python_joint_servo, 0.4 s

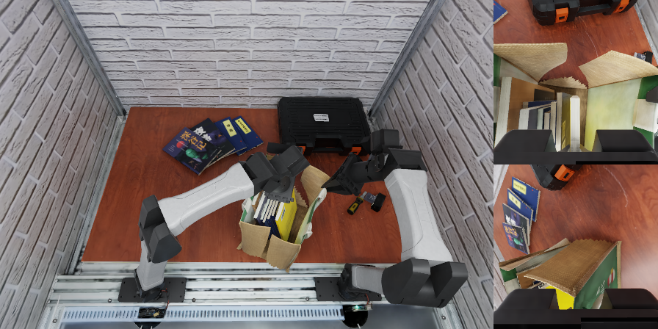R joints -5 76 77 -71 -29 35, 244 -220 232, 34 45 -83, -47 -68 -56, 11. L joints -61 112 113 -61 -8 -41, 218 -97 206, 37 -36 -86, -35 -91 24, 9. Camera -118 25 928, 54 -1 -84, -1 -100 1
right.servo_j([-0.084, 1.318, 1.339, -1.247, -0.505, 0.618])
right.gripper.move(0.011)
left.servo_j([-1.063, 1.952, 1.978, -1.071, -0.142, -0.718])
left.gripper.move(0.009)

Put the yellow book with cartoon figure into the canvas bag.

right.gripper.move(0.000)
left.servo_j([-1.061, 1.951, 1.982, -1.089, -0.131, -0.715])
left.gripper.move(0.000)
